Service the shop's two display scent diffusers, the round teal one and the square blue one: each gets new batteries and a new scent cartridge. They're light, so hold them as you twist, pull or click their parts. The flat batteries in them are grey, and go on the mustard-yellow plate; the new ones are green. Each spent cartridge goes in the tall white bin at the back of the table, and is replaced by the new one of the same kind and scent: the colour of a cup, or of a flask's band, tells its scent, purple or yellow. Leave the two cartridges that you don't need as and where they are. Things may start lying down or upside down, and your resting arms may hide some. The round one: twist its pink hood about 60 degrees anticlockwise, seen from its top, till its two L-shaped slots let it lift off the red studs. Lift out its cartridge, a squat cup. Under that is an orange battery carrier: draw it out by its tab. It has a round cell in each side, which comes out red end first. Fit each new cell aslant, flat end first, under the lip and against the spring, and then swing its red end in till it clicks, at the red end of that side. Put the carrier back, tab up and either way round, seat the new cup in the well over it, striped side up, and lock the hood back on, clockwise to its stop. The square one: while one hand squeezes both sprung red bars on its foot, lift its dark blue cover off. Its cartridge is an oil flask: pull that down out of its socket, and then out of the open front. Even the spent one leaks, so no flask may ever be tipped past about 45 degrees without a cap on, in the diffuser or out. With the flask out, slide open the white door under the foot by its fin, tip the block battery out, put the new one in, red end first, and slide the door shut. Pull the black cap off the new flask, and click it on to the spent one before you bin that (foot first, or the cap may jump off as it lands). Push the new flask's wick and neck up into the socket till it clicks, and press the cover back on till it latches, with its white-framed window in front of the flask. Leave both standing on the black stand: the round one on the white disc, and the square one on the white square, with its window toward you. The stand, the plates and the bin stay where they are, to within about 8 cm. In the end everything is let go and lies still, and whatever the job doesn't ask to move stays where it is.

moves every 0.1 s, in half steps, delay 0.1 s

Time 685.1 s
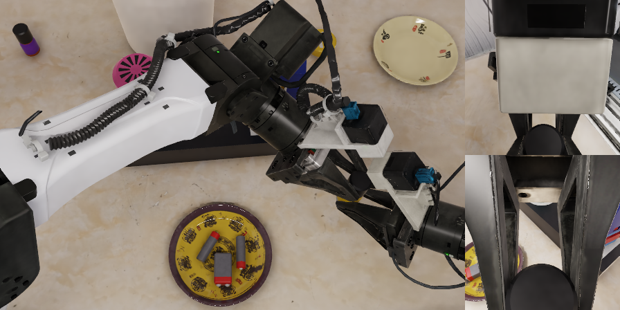C566 R535645306422541546551500586027 L538636304577546455451498413025

L499522502
L499522502
L499520502
R497494501 L499516502
R497492501 L499514502
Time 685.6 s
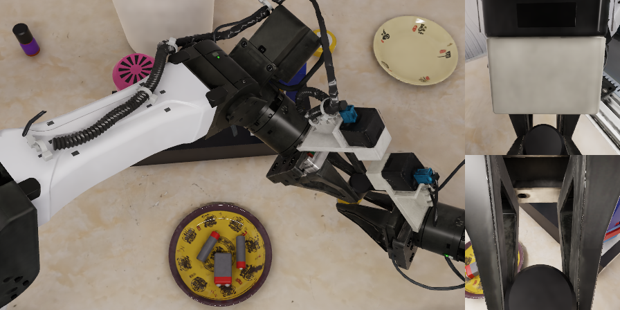C566 R535646305422543546552502585027 L538637303577545455450499413025

R497490501506496502490 L499512504
R497490501506496502490 L499510504
R497490501506496502490 L499510502
R497490501 L499510502
R497488501 L499508502
